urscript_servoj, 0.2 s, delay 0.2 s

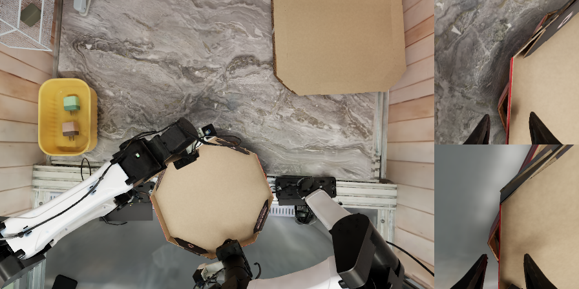R joints 124 99 71 -61 3 11, -167 -45 76, 3 3 -100, 92 40 4, 44. L joints -54 75 47 -41 5 10, 155 66 80, 14 -34 -93, -91 -42 2, 43. Camera 139 -13 739, 2 0 -100, -3 -100 0
servoj([2.1677, 1.7283, 1.2458, -1.0724, 0.0572, 0.1857]) # right
rq_move(134) # right
servoj([-0.9444, 1.3133, 0.8145, -0.7110, 0.0804, 0.1709]) # left
rq_move(137) # left

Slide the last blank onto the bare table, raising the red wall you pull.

servoj([2.1697, 1.7263, 1.2449, -1.0968, 0.0251, 0.2158]) # right
rq_move(119) # right
servoj([-0.9462, 1.3160, 0.8191, -0.7496, 0.0713, 0.2205]) # left
rq_move(118) # left
